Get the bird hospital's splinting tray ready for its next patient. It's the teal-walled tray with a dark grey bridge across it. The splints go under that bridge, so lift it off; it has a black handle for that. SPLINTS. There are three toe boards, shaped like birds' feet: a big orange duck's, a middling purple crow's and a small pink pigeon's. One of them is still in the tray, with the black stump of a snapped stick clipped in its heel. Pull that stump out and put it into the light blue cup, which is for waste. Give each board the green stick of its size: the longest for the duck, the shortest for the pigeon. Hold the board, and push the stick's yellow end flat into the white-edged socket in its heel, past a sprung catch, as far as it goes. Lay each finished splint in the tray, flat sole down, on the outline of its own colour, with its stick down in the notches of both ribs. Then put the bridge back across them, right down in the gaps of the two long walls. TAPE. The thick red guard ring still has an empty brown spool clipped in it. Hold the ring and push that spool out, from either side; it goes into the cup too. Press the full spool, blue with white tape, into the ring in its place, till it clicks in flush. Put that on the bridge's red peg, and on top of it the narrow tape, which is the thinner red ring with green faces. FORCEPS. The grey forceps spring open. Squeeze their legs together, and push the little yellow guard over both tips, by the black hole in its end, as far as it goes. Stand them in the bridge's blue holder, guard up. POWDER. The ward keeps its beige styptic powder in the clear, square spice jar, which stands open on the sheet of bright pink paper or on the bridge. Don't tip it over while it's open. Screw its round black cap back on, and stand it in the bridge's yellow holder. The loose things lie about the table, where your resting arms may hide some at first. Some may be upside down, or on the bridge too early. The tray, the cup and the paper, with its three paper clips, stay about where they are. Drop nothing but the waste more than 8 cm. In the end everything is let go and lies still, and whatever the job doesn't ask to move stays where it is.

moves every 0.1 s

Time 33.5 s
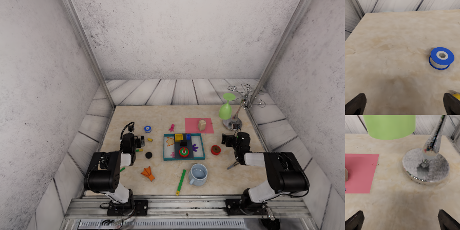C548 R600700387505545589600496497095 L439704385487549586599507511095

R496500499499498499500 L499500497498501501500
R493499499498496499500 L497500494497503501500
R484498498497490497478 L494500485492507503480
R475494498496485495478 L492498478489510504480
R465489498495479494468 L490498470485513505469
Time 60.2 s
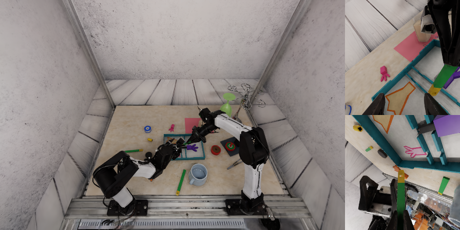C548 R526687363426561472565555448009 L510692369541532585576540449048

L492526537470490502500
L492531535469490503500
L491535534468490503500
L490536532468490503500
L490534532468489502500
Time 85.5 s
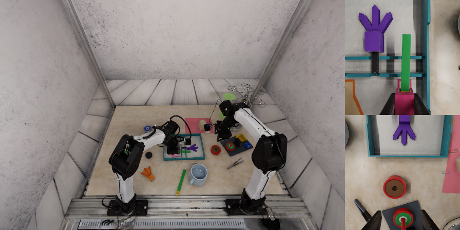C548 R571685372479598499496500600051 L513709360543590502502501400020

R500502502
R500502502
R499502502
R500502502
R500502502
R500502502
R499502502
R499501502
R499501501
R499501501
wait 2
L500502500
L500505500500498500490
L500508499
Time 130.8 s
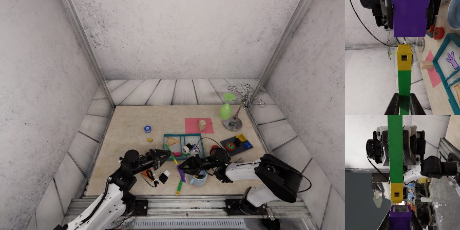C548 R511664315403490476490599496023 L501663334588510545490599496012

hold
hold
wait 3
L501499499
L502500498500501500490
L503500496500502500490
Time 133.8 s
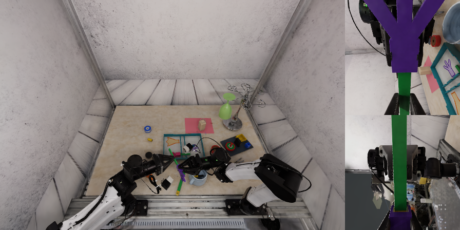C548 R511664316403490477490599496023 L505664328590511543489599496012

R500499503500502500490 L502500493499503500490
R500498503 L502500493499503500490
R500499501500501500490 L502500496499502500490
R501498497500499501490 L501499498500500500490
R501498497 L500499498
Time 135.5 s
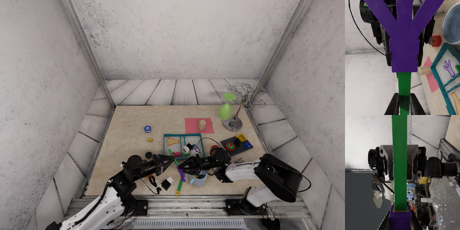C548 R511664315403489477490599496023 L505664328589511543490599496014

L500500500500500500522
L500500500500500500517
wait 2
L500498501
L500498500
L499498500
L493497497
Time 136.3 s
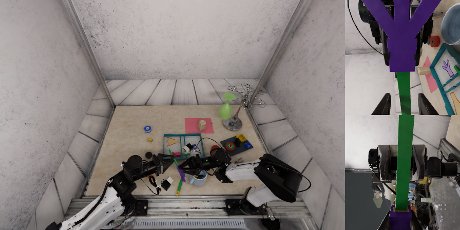C548 R511664315403489477490599496023 L505664327590512543489599495033

L487497494
R498500501501499499490 L475498488
R496500501502499498490 L467501484
R490500503507496496490 L469505483497502503500
R484498505511494494490 L476508481495504504500
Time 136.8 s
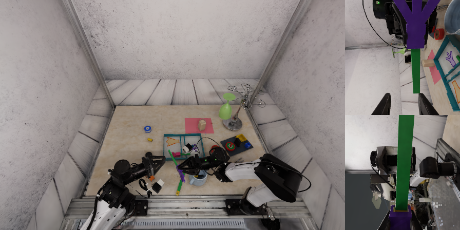C548 R509665316403492476493600498023 L493661325588507548492600499033

R480496505516491492490 L489508483495506504500
R479500503519488490490 L497503485497506503500
R482504500519487487490 L502501489497506502500
R486508496519486486490 L501498493498504501500
R490512493518485485490 L502498496495502500511
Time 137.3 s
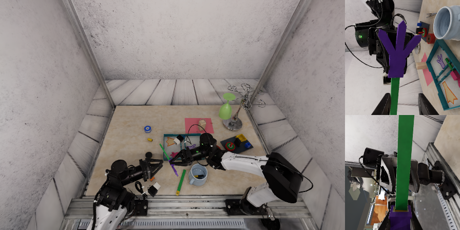C548 R501661321406509468502598522023 L491663321589512543490599494035

R493513492518485484490 L503499498491500499511
R495515492517484484490 L504503502484498498506
R496518492517484483490 L505507505477496497500
R501526497516485482490 L505509508473493497500
R506530502517485481490 L505509509471492496500
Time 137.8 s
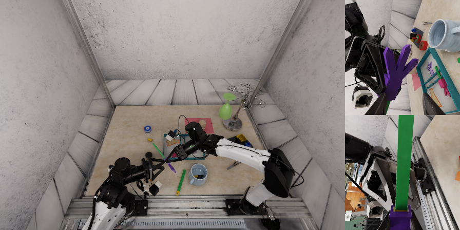C548 R497662324414534461513587547023 L494666321590519540492596472043

R511535511517485482490 L505508509472491496500
R514540517517484482490 L505505509474491496500
R516535512512487486490 L503500507482492497500
R519534513511488486490 L503498507483492497500
R521530517512488487490 L503501507481491498500
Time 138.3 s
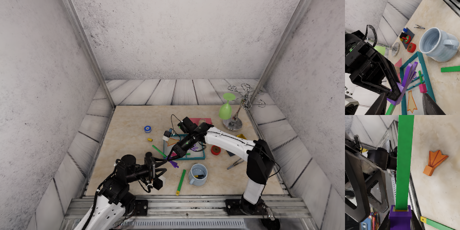C548 R499673332428557460519572567023 L496670322588528538496584446043

R516521517510490490490 L503504507483492499500
R518524520511489490490 L503507507481491499500
R521527520511489488490 L503508507480490499500
R518523517509490490490 L502505506483491499500
R520525520510490489490 L503506505482490500500
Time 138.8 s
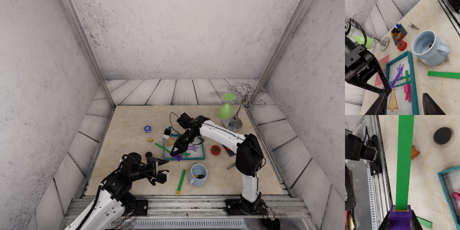C548 R504682343439571465519556581023 L498674322585537536500569427043

R522526521511489488490 L503507505481489500500
R519521518509490490490 L503506505483490500500
R521524519510490489490 L503508506482488501500
R524526520511489488490 L503508505482488501500
R521523518509491489490 L503505505484489501500
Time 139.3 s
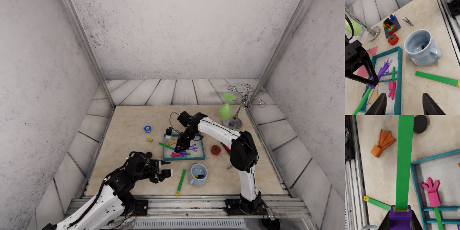C548 R510690353452584474515537592023 L500678321582547533506550414043

R523524520509491489490 L503507505484488501500
R525526521510490488490 L503508505483486502500
R522523519509491490490 L503507504485488502500
R525524520510491489490 L503507504485486502500
R526526522511490489490 L503507504485485502500
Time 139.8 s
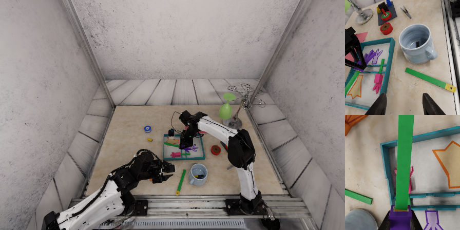C548 R518697362464592486509519598023 L502683321576557531514532406043

R525525519509491490490 L503506503487486502500
R529530518509491488490 L503507504486484503500
R533534516509491487490 L503509504484482503500
R527528511506492490490 L503505504488485502500
R522522507504493492490 L502508504487483503500
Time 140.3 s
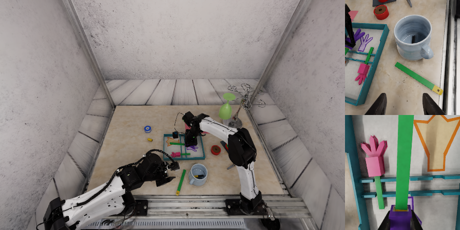C548 R527705370476597497502503600023 L504688319569566529525516404043

R517515506503494494490 L503510503486480504500
R512512501500496496490 L505513500485477505500
R509509496498498497490 L505514500485475506500
R506507494496499498490 L503516500487472507500
R505506492495499498490 L501516501488470507500
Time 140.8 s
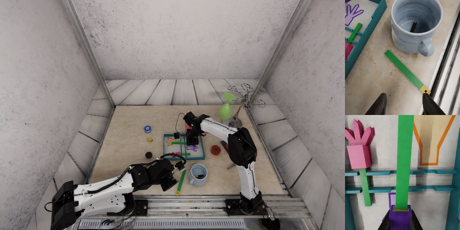C548 R530708374479598503498496600023 L507696314555579527545499411043

R505505491495499498490 L501514501491468506500
R505505491495499498490 L501514501493467506500
R505505491495500498490 L501513500497466505500
R504505492495500499490 L501513499500465504500
R503504494496500499490 L500510500504465502500
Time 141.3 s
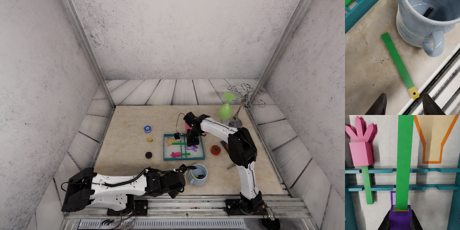C548 R531708373480598501497498600023 L510704309537587533571497430043

R501504496497500500490 L500507502506467500500
R499503497 L499504505507472499500
R498502498 L498501507508476498500
R498501499 L498499507509479498500
L498499505509482498500
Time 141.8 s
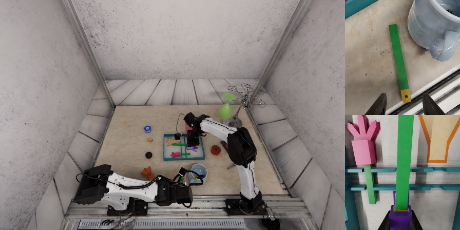C548 R531709372480598499497500600023 L512707306527585544587498450043

L498499504510484498500
L497498506509487499500
L497498507509488499500
L497497507509489499500
L497497507508492500500
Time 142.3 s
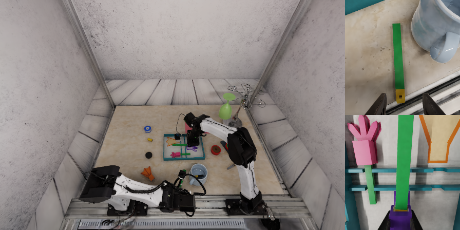C548 R531709372480598499497501600023 L513708304524582551592497461043

L496496508507494501500
L496496509507495501500
L496496509506497502500
L496496508506498502500
L495497508506498503500
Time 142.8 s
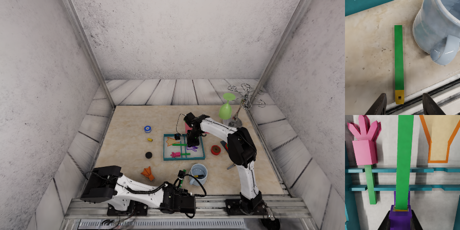C548 R531709372480598499497501600023 L513708305524581554593497464043

L496497507505498503500
L497498505504499502500
L498499503
hold
hold
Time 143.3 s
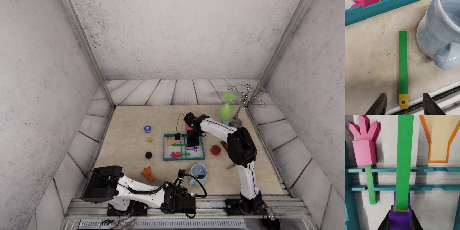C548 R531709372480598499497501600023 L512707306521579557594500465043

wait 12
R500502500
R500505500501498501490
R500508500501497501490
R500509501501497502490
R498507503502496502490
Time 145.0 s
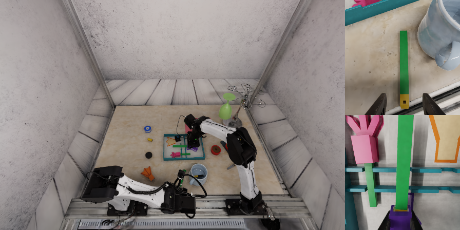C548 R532712371481598498495501600023 L512707306521579558594500465043

R498507504502496503490
R498507505502496503490
R498507504502497503490
R498504504502498503490
R498501504502498502490
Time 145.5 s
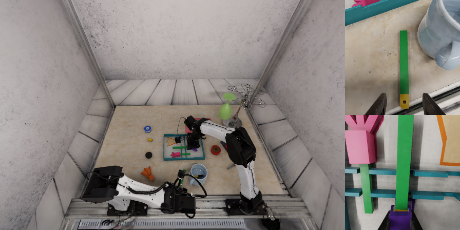C548 R532715371480598498492500600023 L512707306521579557594500465043

R498499504
R498498504
R499498503
R499498503
R499498502
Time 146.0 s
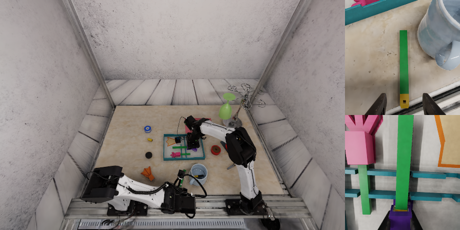C548 R531715371479598499491499600023 L512707306521579557594500465043

R499498502
R499498501
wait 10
R500500500
R500501500
R500503500499500500490
R501504499
R501505499
R501505500
R501506501
R501507502
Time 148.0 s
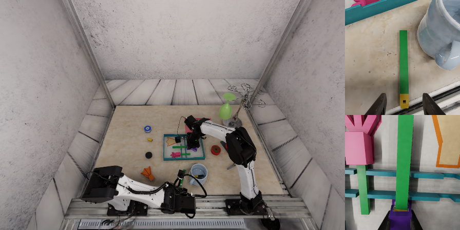C548 R531715372478598499491499600023 L512707306521579557594500465043

R501507503
R500507504
R499506503
R499505502
R499506500
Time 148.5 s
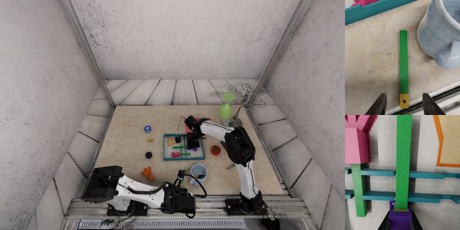C548 R531716372478598499491499600023 L512707306521579557594500465043

R499506499
R499506499
R500507498
R500507498
R500507498
R500507498
R500507498
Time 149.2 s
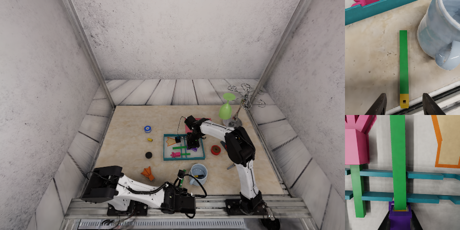C548 R531716373478597499491499600023 L512707306521579557594500465043

R500507498
R500506498
R501504498
R501502499
R501501499
R501502499 L501503502
R501502499 L502507504
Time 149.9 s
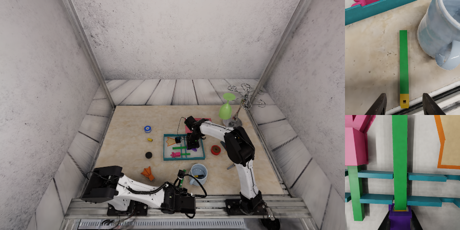C548 R531718373478597499491499600023 L512707306521579557594500465043

R501501499 L504514510
R501501499 L506520514
R501501499 L506518513
R501501499 L507517511
R501501499 L509514509
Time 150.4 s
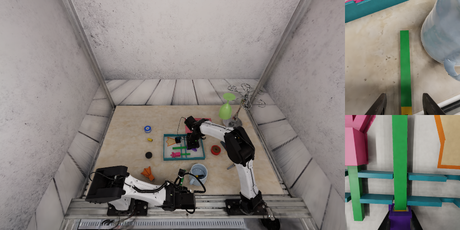C548 R531718373478597499491499600023 L513713310521579557593501465043

R501501499 L508515510
L506514509
R501501499 L505510506
L505509506
R501501499 L504509507
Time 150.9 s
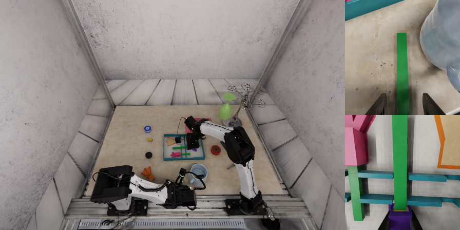C548 R531718373478597499491499600023 L515716312522579557593500464043

L503512508
R501501499 L502511507
L502509505
L502508504
L502507504
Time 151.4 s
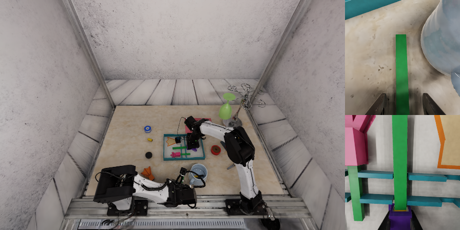C548 R531718373478597499491499600023 L516718314523579557593499464043

L500506503
L499506503
L499505502
L499505502
L499504502
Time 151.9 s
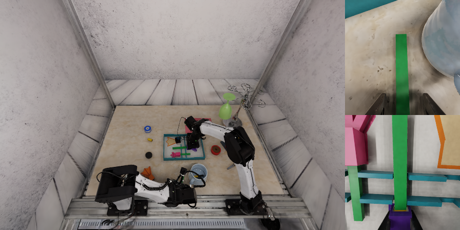C548 R531718373478597499491499600023 L516719314522579557593500464043

L500503502500499500460
R502501500 L500501501500499500460
L500501500500500500479
L500501500500500500486
L500501500500500500486
L500501500500500500486
L499501500
L499501500
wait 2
R501501499499500500514 L499496499
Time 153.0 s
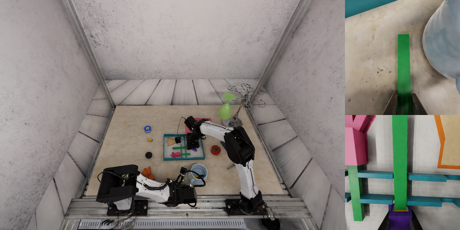C548 R531718373478597499491499600023 L516719314522579557593500465015

R500501499499500500513 L499492498
R500501499499500500522 L496479496
R500500498499500500510 L495466494499500499490
R501499498499500500505 L491456496497499494490
R502499497 L490451500495499489490
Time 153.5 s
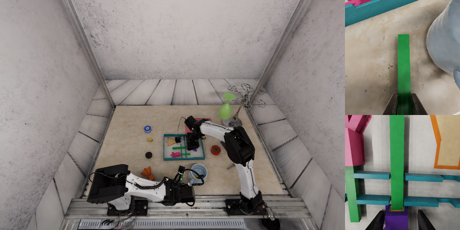C548 R531718373477597500491498600044 L513712314523580556594498465015

R504491497 L485458506492498484490
R505483497 L479468512490498482490
R507470497 L477479514488499482490
R509456497500499501500 L483482511488502480490
R507448500506498506494 L493479509488504478490
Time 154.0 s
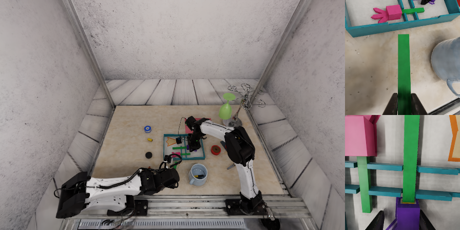C548 R533717371480598494491504599044 L503702320536580549593474474015

R503442502512496510494 L500477508488505476490
R499444500518494516500 L505474508488505474490
R495451497521491519500 L508473508489506473490
R491459497523490521500 L512471507489507472490
R488461502524489523500 L514469506490507471490
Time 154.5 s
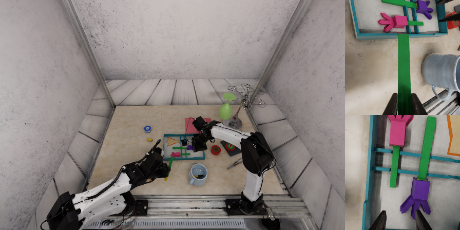C548 R538707363469595504483490598039 L498697328556574537582444489015

R485458506527489525500 L518467506491507470490
R484455508528489526500 L519465506492507470490
R484453507529488526500 L521464507492506469490
R483452507529488526500 L522463509491505469490
R483451505529488526500 L524462509491505469490
